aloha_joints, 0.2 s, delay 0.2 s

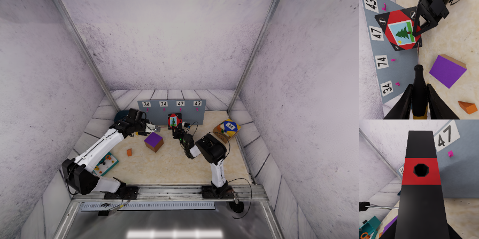R joints 35 114 41 76 3 36, 413 -29 167, 85 52 5, 45 -68 -58, 30. L joints -25 81 77 -44 6 77, 348 126 257, 56 -38 -74, -76 12 -64, 25. Camera -142 -67 893, 66 0 -75, 0 -100 0
[-0.434, 1.414, 1.344, -0.771, 0.105, 1.350, 0.29, 0.615, 1.997, 0.708, 1.328, 0.059, 0.630, 0.34]

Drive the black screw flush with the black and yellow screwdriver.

[-0.387, 1.366, 1.342, -0.827, 0.107, 1.348, 0.00, 0.615, 1.998, 0.708, 1.328, 0.056, 0.630, 0.00]
